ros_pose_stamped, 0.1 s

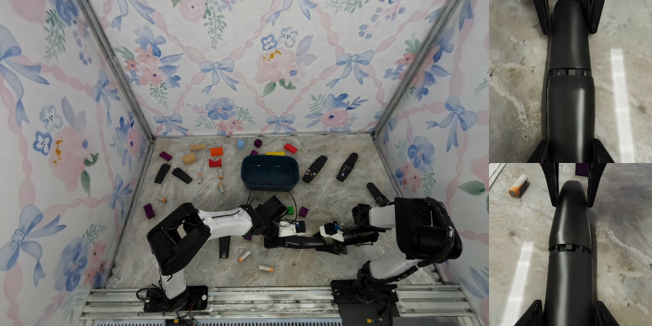R 163 -192 16, 3 86 -50, 100 -4 -1, 39. L 170 -67 36, -5 -57 -82, -100 9 0, 37. Camera -118 68 882, 61 0 -80, -3 -100 -2
right_pose: {position: {x: 0.1626, y: -0.1922, z: 0.0164}, orientation: {x: -0.626, y: -0.600, z: -0.356, w: 0.348}}
right_gripper: {position: 0.0393}
left_pose: {position: {x: 0.1696, y: -0.0668, z: 0.0362}, orientation: {x: 0.645, y: -0.702, z: 0.204, w: 0.223}}
left_gripper: {position: 0.0373}

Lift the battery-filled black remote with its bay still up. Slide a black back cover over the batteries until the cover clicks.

right_pose: {position: {x: 0.1625, y: -0.1908, z: 0.0176}, orientation: {x: -0.625, y: -0.598, z: -0.361, w: 0.349}}
right_gripper: {position: 0.0000}
left_pose: {position: {x: 0.1731, y: -0.0697, z: 0.0308}, orientation: {x: 0.650, y: -0.701, z: 0.196, w: 0.217}}
left_gripper: {position: 0.0000}
